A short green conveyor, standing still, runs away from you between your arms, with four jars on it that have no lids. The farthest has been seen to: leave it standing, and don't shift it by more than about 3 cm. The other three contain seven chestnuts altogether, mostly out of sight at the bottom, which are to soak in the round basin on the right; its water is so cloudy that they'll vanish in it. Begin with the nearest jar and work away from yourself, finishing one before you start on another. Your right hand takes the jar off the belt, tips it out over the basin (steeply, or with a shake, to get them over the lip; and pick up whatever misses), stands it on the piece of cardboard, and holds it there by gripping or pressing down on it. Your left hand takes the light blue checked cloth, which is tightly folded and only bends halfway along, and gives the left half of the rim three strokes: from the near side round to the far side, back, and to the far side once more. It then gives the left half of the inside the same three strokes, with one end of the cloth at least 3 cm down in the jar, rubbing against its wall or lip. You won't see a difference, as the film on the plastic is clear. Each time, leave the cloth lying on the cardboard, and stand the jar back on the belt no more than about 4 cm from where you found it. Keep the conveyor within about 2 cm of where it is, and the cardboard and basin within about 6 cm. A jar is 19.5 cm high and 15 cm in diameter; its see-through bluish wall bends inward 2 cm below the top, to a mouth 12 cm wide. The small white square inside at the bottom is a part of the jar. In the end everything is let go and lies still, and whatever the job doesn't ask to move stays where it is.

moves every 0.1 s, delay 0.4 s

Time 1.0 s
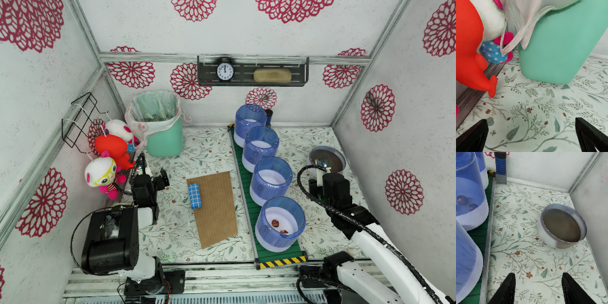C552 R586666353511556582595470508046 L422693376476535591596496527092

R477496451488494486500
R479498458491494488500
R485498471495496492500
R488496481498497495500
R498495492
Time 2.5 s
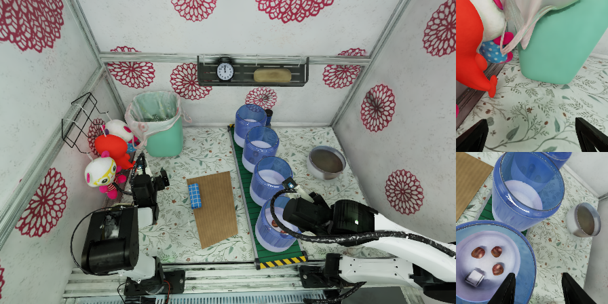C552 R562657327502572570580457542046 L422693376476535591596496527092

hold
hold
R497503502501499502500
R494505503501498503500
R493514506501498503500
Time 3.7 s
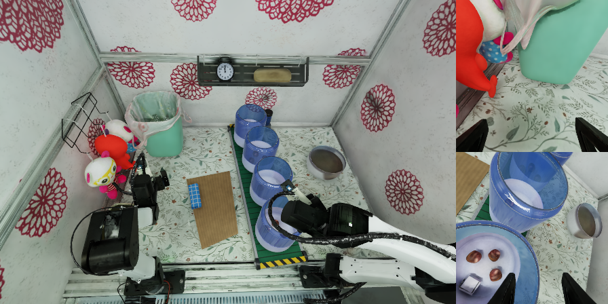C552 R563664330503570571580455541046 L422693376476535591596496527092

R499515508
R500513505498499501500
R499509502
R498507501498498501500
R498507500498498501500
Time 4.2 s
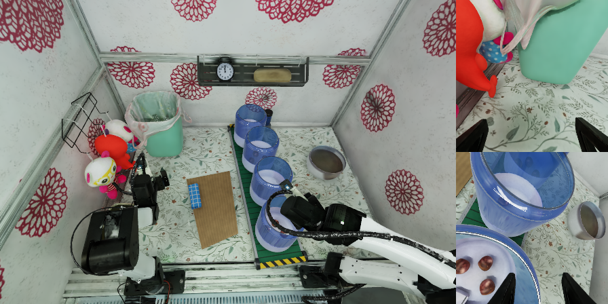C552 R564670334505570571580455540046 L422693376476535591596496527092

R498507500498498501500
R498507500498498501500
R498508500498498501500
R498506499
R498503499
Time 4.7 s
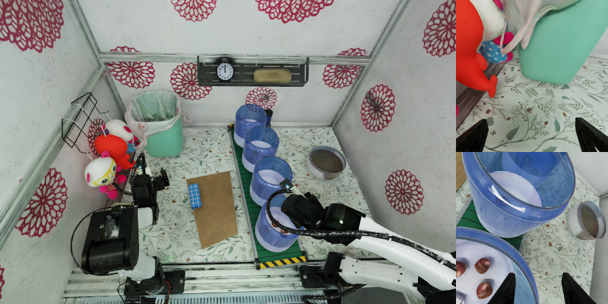C552 R565670335505570571580454539046 L422693376476535591596496527092

hold
hold
hold
hold
hold
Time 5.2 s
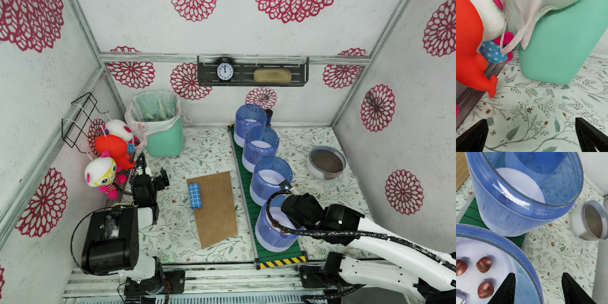C552 R564672334503571570580456542046 L422693376476535591596496527092

hold
R501500500500500500460
R501500500500500500460
R500500500500500500475
R499501499499500501491
R499501499499500501491
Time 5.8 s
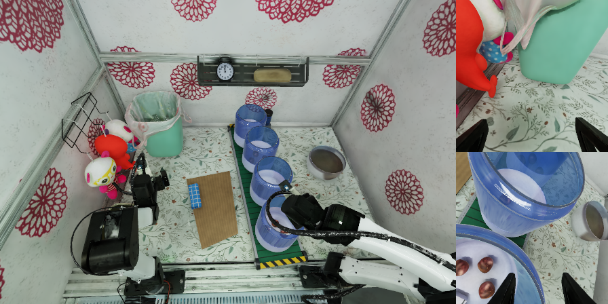C552 R564672335503571570579456542018 L422693376476535591596496527092

R499501499499500501491
R502497497498500499491
R506492495497501497491
R506477494497501497491
R505463494498501497491
R500457499501501501491
R496458503504501504492
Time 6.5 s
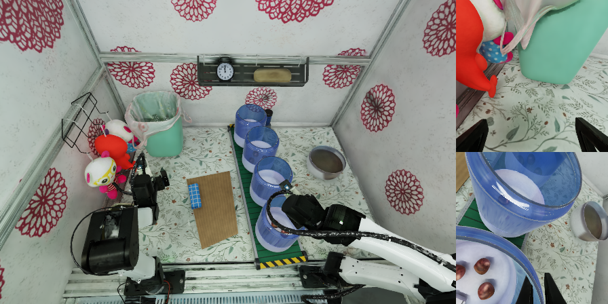C552 R565672334503571570579455542010 L422693376476535591596496527092

R497472503504501504492
R499483502503501502492
R500489502503501502492
R499489503503501502492
R498488504504501503492
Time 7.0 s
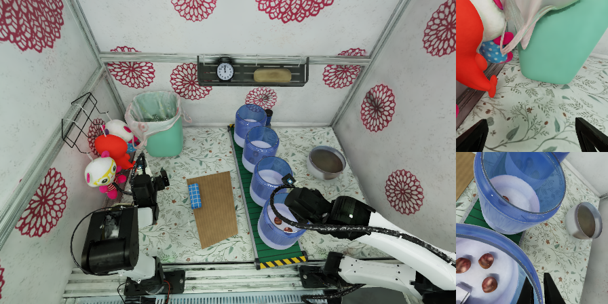C552 R564662333503573568579456543009 L422693376476535591596496527092

R498488504504501503492
R498488503504501502492
R499489503504501502492
R500493503503501501492
R501497502
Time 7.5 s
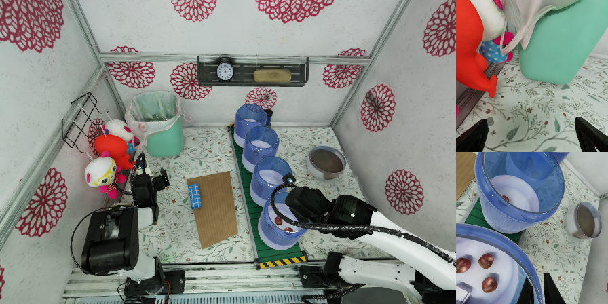C552 R565661333503574568579456544009 L422693376476535591596496527092

R501498502
hold
hold
hold
hold
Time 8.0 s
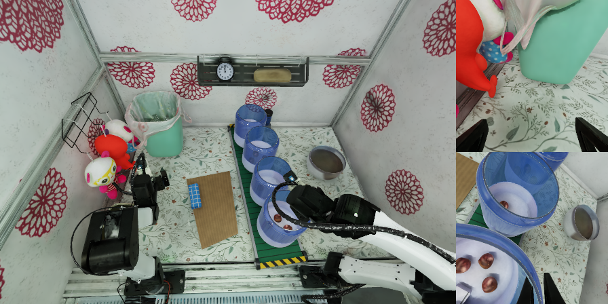C552 R564659334503572569579456542009 L422693376476535591596496527092

hold
R506503497497502500492
R513506493493503500492
R528508491488508502492
R540509488484511503492
R552508490482516505492
R556509493481518507492
R559510500481522509492
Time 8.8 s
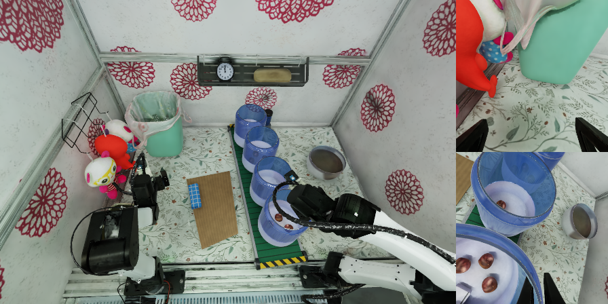C552 R570659334507574566583458537009 L422693376476535591596496527092

R558510506482524510492
R554511512484525513492
R550512518485527515492
R545516523486528518492
R541515525488530520492
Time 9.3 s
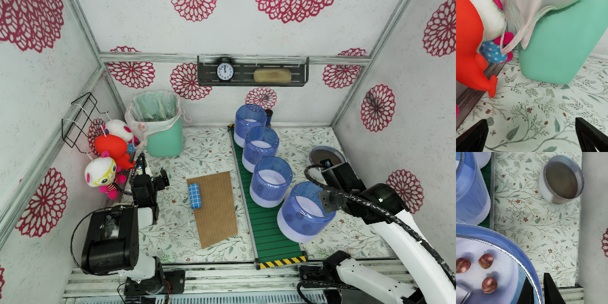C552 R600659337526584547595470501009 L422693376476535591596496527092

R532516527490532523492
R525514528493534525492
R511516531494535528492
R501518532495536531492
R487518535497535534492
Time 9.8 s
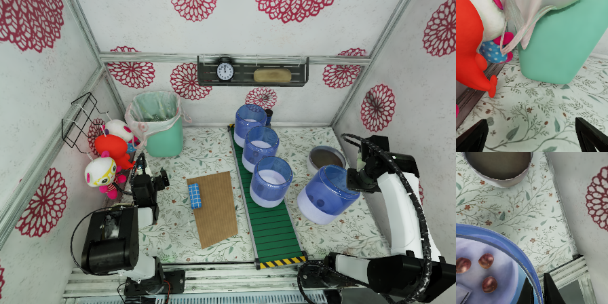C552 R625663349529594520589481459009 L422693376476535591596496527092

R478518538499535536492
R469518543502534538492
R463518548505534539492
R458517554509533539492
R456516562513532539492
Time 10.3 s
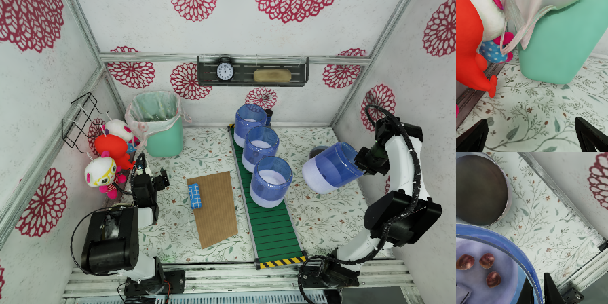C552 R632668368510599512565503424009 L422693376476535591596496527092

R452512569518528539492
R448507576523525538492
R441505573525520538492
R437505568526515537492
R439501554527508535492
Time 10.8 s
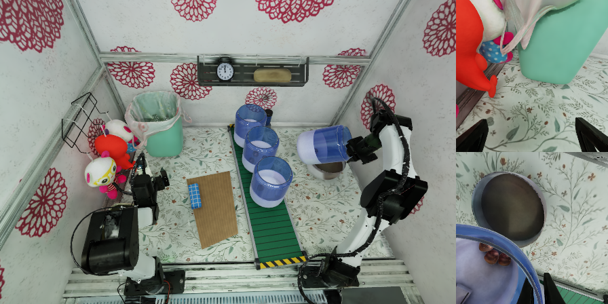C552 R624676388485595527524530408009 L422693376476535591596496527092

R444490544530503533492
R457477530532498531492
R467467521534494529492
R476464513533492527492
R482466506531490525492
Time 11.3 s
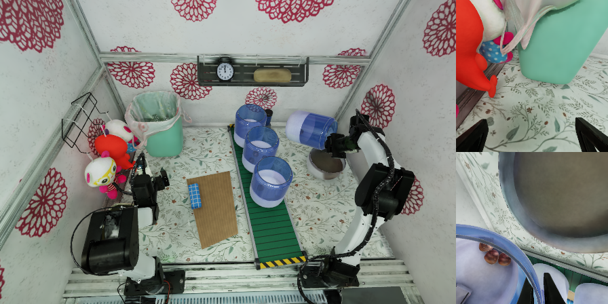C552 R606690405465579550489549414009 L422693376476535591596496527092

R488468502526491521492
R489469499522491517492
R487466498520491514492
R485466497518490511492
R486465497518490510492
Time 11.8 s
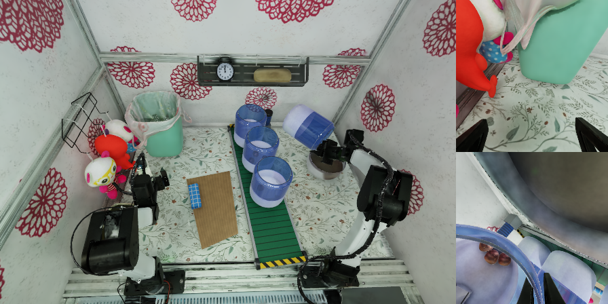C552 R602692407450557565472561425009 L422693376476535591596496527092

R487465497517491509492
R488466496517491509492
R488466495517491508492
R489466494517490508492
R489466494517490507492
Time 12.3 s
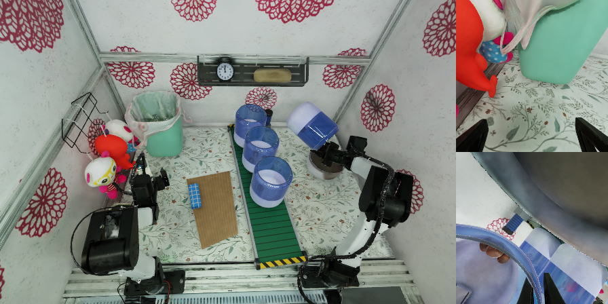C552 R602690408445544571464564432009 L422693376476535591596496527092

R489467493517490507492
R489469492516491506492
R489472491515491506492
R489474491514491505492
R490477491512491503492
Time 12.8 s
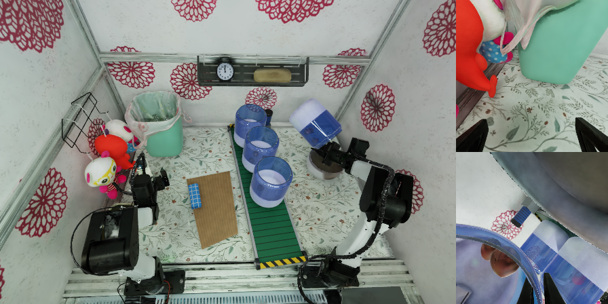C552 R602687409443535574459565437009 L422693376476535591596496527092

R490481490511491502492
R490483490510491501492
R490484490509491500492
R490484490509491500492
R490484490509491500492
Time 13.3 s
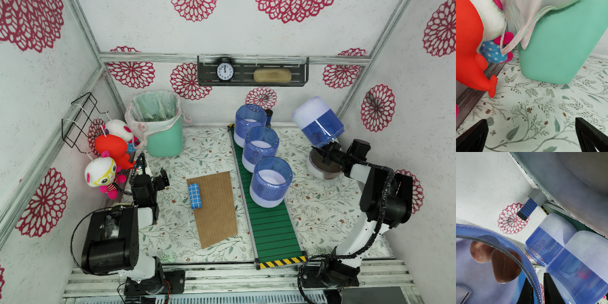C552 R602685409441528576455566440009 L422693376476535591596496527092

R491484490509491500492
R491485492508492500492
R492486494507493499492
R494489495505495499492
R496495497503497499492
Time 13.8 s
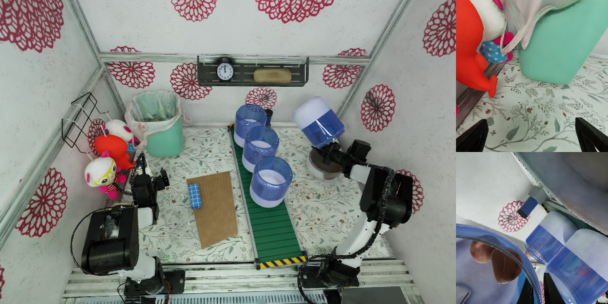C552 R601684408439525575455567441009 L422693376476535591596496527092

R498500498
R500504500
R501505500
R501504501
R501504501
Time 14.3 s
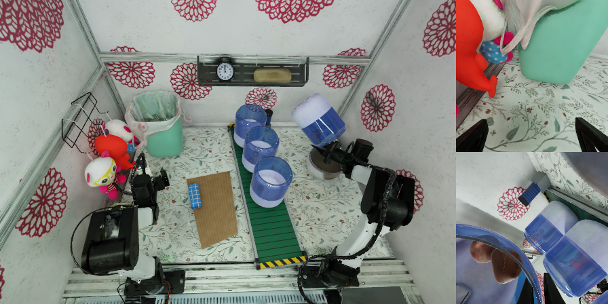C552 R599680407435521573459572443009 L422693376476535591596496527092

R501504501
R501504501
R501504501
R501504500
R501504501
R501503501
R501503501
R500502501
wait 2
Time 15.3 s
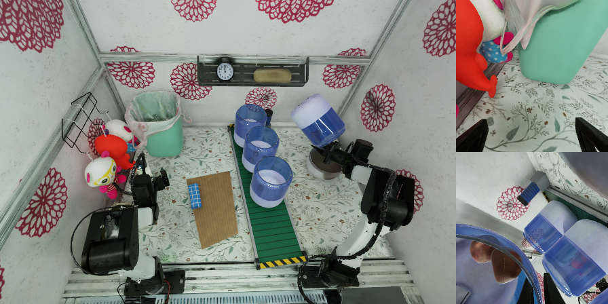C552 R599680406435521573459571443009 L422693376476535591596496527092

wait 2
R500493489504490505492
R500485478507481509492
R506484474509479511492
R511485475509480510492
R522485474507491506492
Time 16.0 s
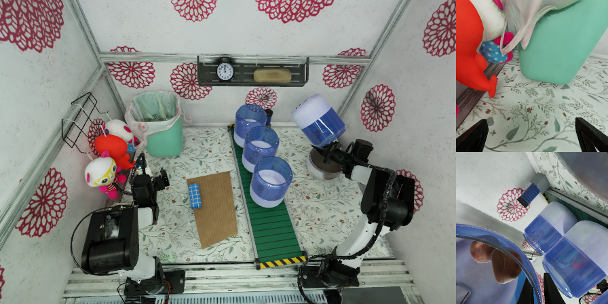C552 R599680406435521573459571442009 L422693376476535591596496527092

R532484472504501503492
R510490489503499501492
R482496507502493500492
R488490498503494500492
R512484482503501500492
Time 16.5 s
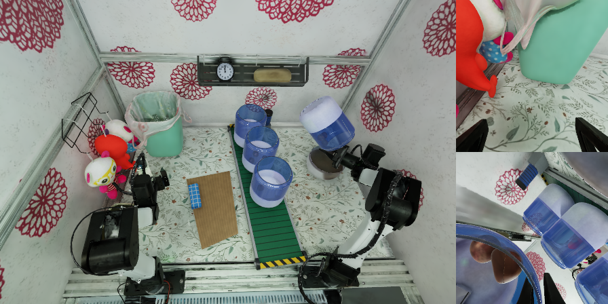C552 R610677398427510567457570443009 L422693376476535591596496527092

R505492492502499500492
R484499511502494500492
R469500517502490500492
R472500514502491500492
R491500505501497500492
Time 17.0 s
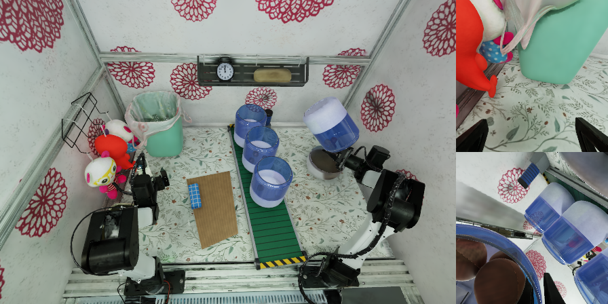C552 R612676396427509568456570444009 L422693376476535591596496527092

R503499502
R504499502
R503500502
R503500502
R501500502
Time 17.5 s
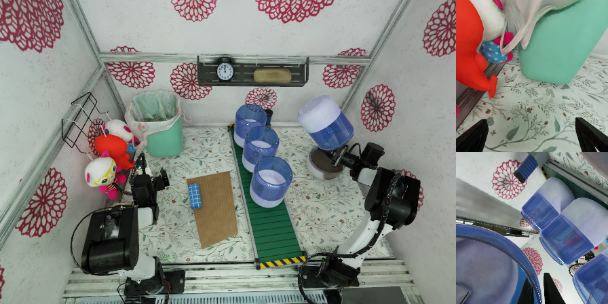C552 R603676399422508562462572442009 L422693376476535591596496527092

hold
hold
hold
hold
hold
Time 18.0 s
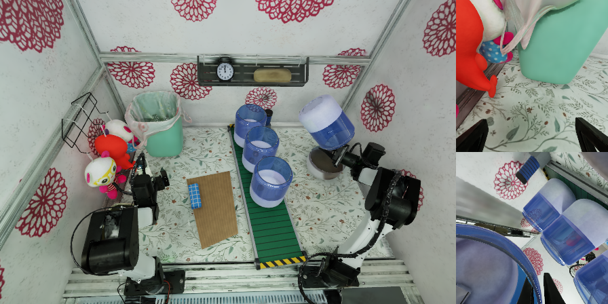C552 R604676400422508562462572442009 L422693376476535591596496527092

R494502497501498496492 L500500500500500500477
R489504495503498492492 L500500500500500500477
R475502488506495485492 L500500500500500500488
R462496483509493479492
R446484478514489471492
R438475474518486466492
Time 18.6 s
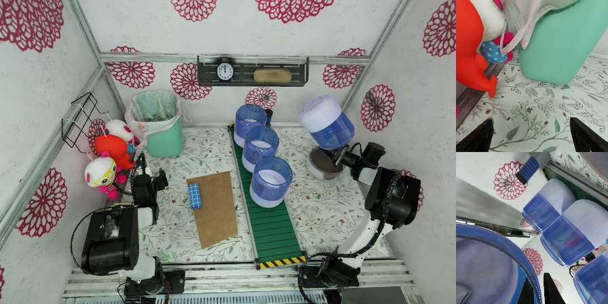C552 R604677400422509562463573443009 L422693376476535591596496527070

R439473472519485464492
R442477471517485464492
R447483471515486464492
R449487470513487464492
R452488469512487464492
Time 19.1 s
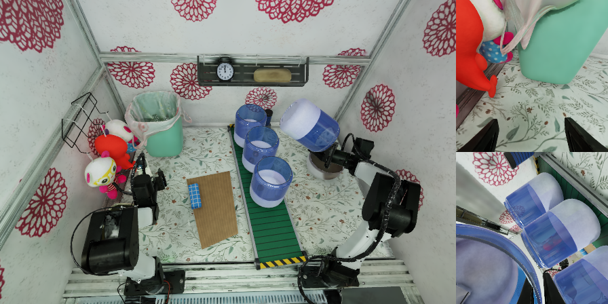C552 R583670394420526553501590457009 L422693376476535591596496527070

R454488468512487463492
R457487468513488463492 L500504499498500500500
R460488468514488463492 L500507497497500499500
R463490468514488463492 L503517493489499498500
R466492469514489463492 L506526489482499497500
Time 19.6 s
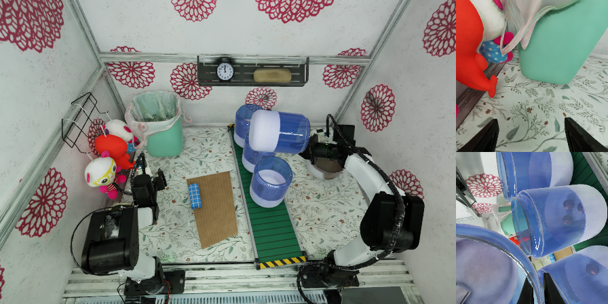C552 R563662387425547546543588479009 L422693376476535591596496527070

R469494470515489463492 L515530484473499495500
R472495471515489463492 L522526481467499494500
R475498473516490463492 L530519480462500493500
R478501476516490463492 L533518477458500493500
R480510478515491462492 L535518474455500493500
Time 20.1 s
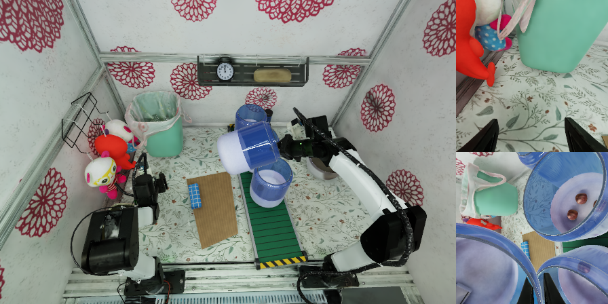C552 R542657378440567544577563509009 L424700374478549584596497527070

R481516480515491461493 L535520471453500493500
R484517480515492461493 L534523468451500493500
R485515480517492462493 L535521466451500493500
R485513481518491464493 L536516465451501493500
R484511482518491465493 L537512464451501492500
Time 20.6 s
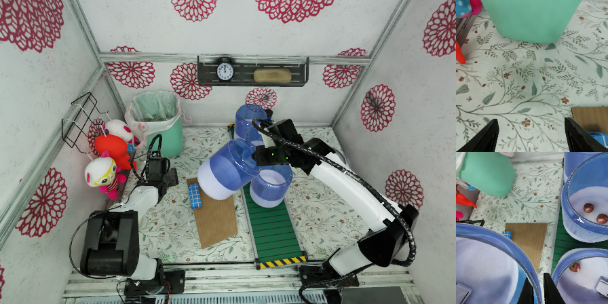C552 R525655367460576550590522538009 L439699375488579560598498522070

R485514484517492469493 L536509466451501492500
R486516486515493473493 L535506467451501493500
R493518490512496480493 L531506473457501494500
R498519494509498486493 L528505477462501494500
R506516497506501490493 L519505482473500496500
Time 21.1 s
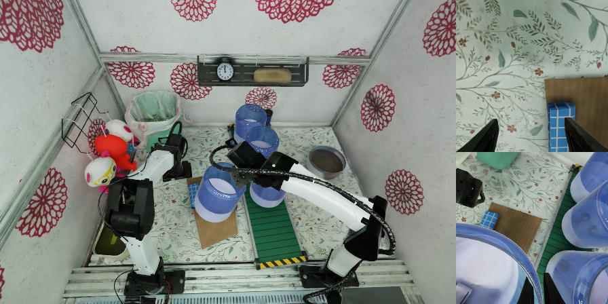C552 R510662357479578559581479555009 L454703375498599515598500519070

R510516498504502492493 L513504490482500498500
R511512499503502493493 L507502487487499499500
R510509499503502494493 L504500485490499500500
R509506499503502494493 L502500482490499500500
R509504499503502494493 L501501483491500501500
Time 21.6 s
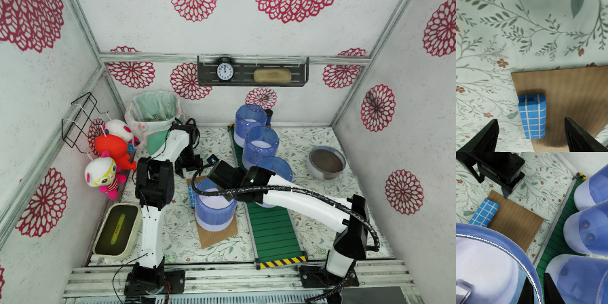C552 R506669353486576563573465559009 L464706379505599484599498516070

R510505499503502494493 L501501485492500501500
R510505499503502494493 L501501486492500501500
R509505499502502495493 L501501488493500500500
R507502499501501496493 L500501491495499500500
R505500499 L500500495
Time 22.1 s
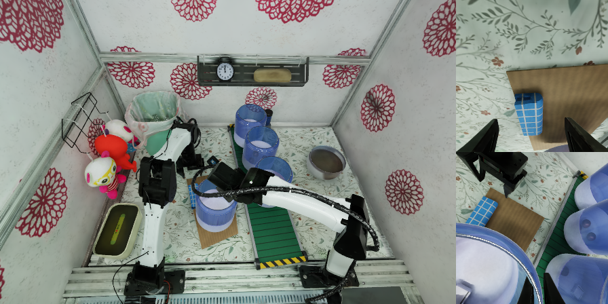C552 R506670353487576564573464558009 L465706378505598480599498516070

R504501499 L500500498
R503501498
R502501498
hold
hold
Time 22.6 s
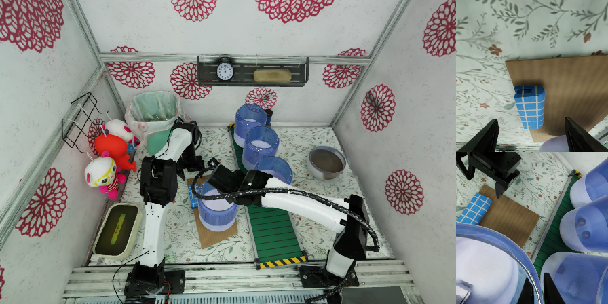C552 R508670353490575566572460557009 L465706375505597475599499517070

hold
hold
hold
R499501500501500501493 L501506501
R498502501501501502493 L502511501501499499500
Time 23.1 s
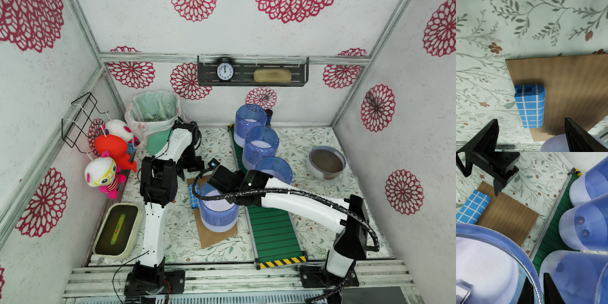C552 R508671353491575565572459557009 L465706375505597475598499517070

R497506501 L503522497500499498500
R495507502502501504493 L503531493498498498500
R494509503502501504493 L502532491
R495508503502501504493 L502528493500499499500
R494506504502501504493 L501521494500500500500
R495506503502501504493 L502513495
R496505503502501503493 L502507496501501500500
